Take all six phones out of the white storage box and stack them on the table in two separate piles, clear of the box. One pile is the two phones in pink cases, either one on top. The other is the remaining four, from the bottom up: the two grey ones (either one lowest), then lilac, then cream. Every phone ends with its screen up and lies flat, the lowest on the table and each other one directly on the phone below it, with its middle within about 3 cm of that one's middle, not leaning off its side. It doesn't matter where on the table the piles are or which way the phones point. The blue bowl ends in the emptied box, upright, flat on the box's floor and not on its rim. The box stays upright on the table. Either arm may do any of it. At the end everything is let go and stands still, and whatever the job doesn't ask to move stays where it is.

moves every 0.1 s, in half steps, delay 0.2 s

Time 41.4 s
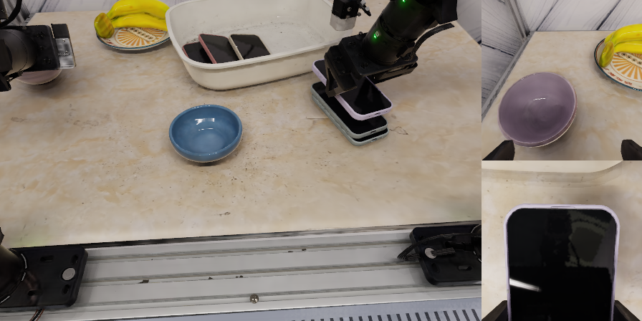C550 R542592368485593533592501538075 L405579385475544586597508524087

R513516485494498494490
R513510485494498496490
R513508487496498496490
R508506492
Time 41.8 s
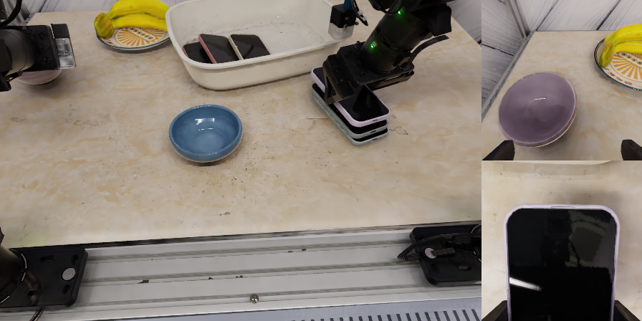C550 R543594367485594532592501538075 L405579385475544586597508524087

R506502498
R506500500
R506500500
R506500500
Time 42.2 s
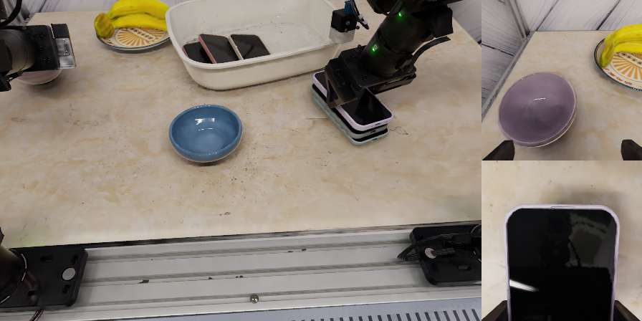C550 R543595366486594530592501539075 L405579385475544586597508524087

hold
R500496504
R500494506
R498494506
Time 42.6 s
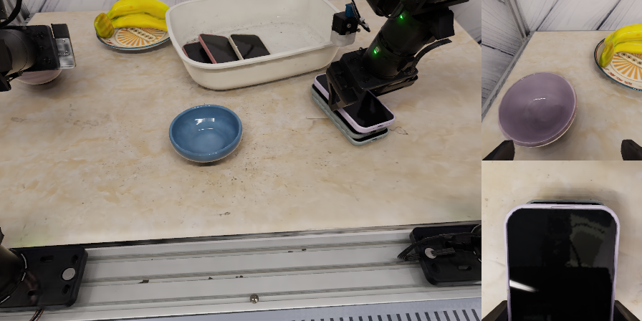C550 R544595365487595530592501539075 L405579385475544586597508524087

R498494504
R498494504
R498496504
R498496502
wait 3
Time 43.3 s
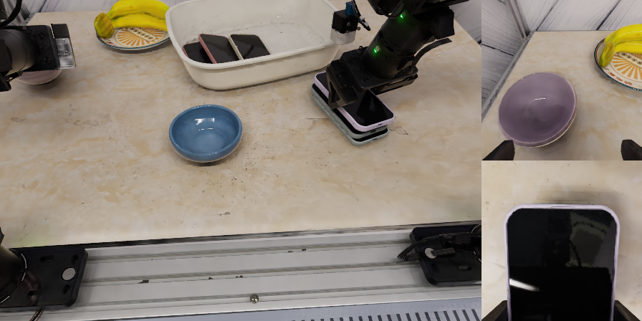C550 R544595366486594531592500539075 L405579385475544586597508524087

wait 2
R500510500
R500520500
R500520500
R500518500
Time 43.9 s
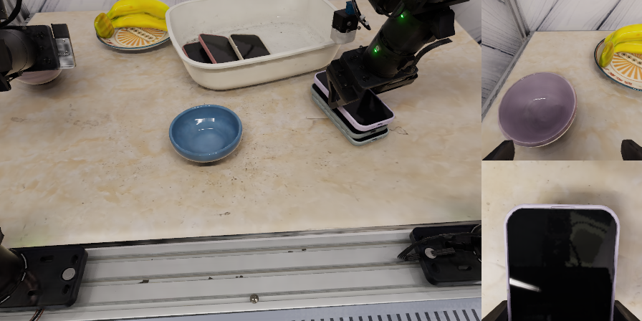C550 R544596366486594532592500539075 L405579385475544586597508524087

R500514502498500500514
R500514502496500500512
R500514498496500498510
R502516494494502498500
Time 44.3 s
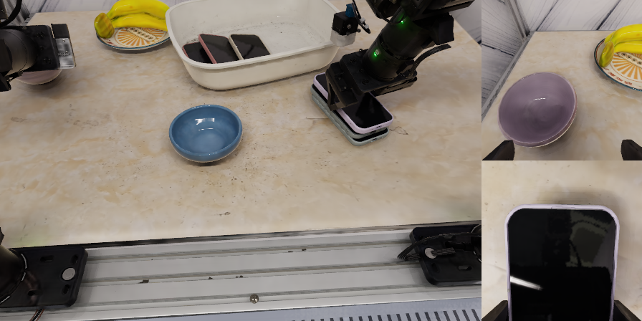C550 R544596367485593534592500539085 L405579385475544586597508524087

R502516492492502498500
R502518492492500498500
R512500469482500493500
R521478449474500491500
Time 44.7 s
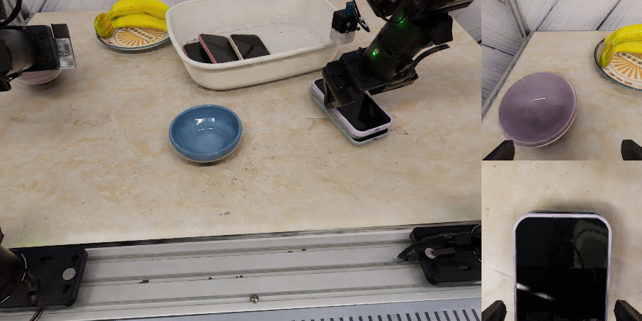C550 R544596367486593533592500539085 L405579385475544586597508524087

R501436476478502495500
R475400515486504501500
R443396559492506510500
R426416576489508511500
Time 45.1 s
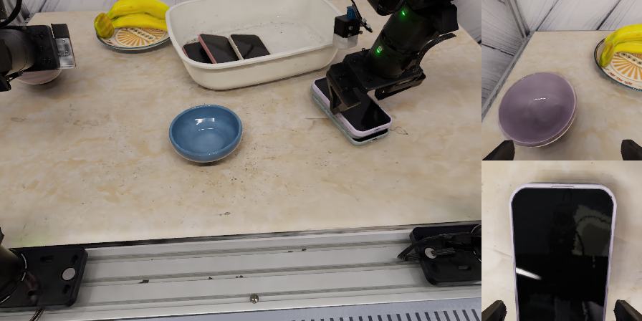C550 R544590366489596526592501538085 L405579385475544586597508524087

R414456576481506511500
R408472574479506511500
R404482579483506513500
R400484585485506513500
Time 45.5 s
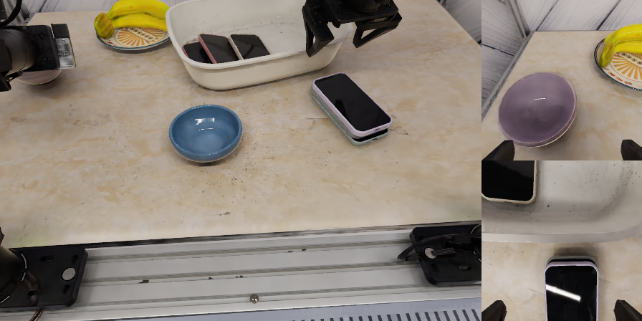C550 R532578384485595526594506534085 L405579385475544586597508524087

R396508587487506515500
R396530589489506517500
R400562585497506520500
R400582587505504522500
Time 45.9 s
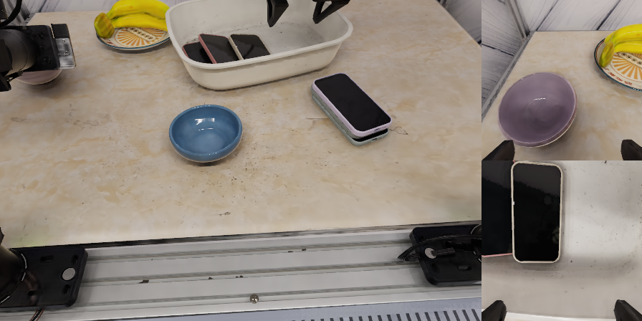C550 R516578403479594526594513531085 L405579385475544586597508524087

R434564545499502516500
R461536512496500510500
R480500493496498506500
R482484495500498506500
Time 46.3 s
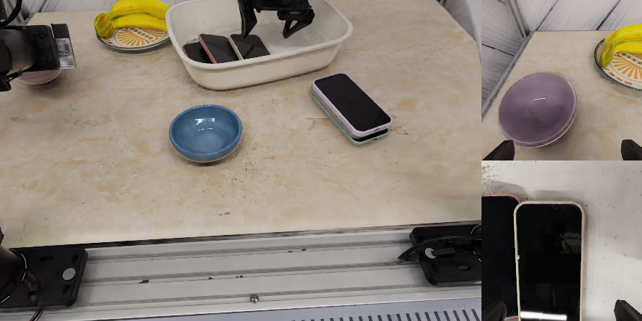C550 R507592411475594524594518528085 L405579385475544586597508524087

R482484495500498506500
R484484495500498506500
R484484495500498506500
R484484495500498506500
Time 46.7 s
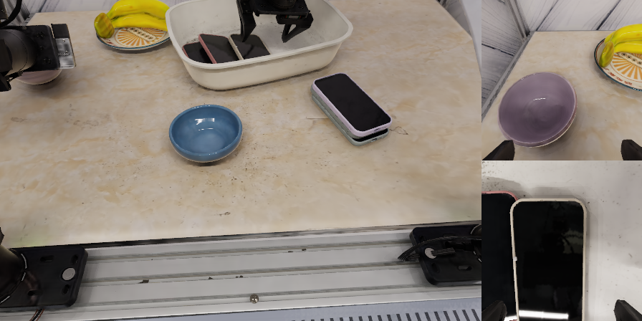C550 R507592411475594524595518527085 L405579385475544586597508524087

R484484497
R488486497
R494488498
R500494498
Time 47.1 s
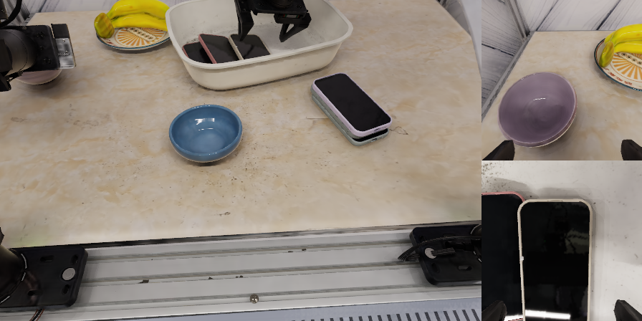C550 R505591411473593524594520528085 L405579385475544586597508524087

R502496498
R502496500
R502496502
R502496502
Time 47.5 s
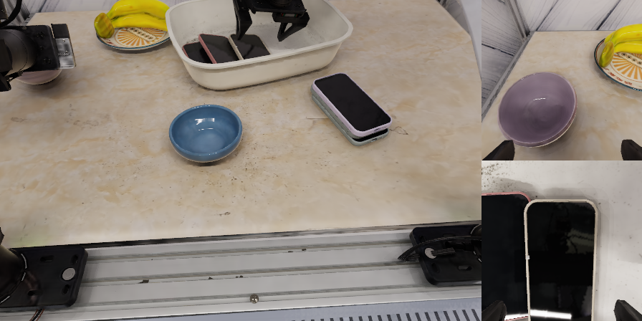C550 R505591410473593523594520528085 L405579385475544586597508524087

R502496502
R502496502
R502496502
R502496502
R502496502
R491512516504500498500
R481526529506500498500
R474538535508500498500
R474564533506500496500
R483586515
R490590506496500494500
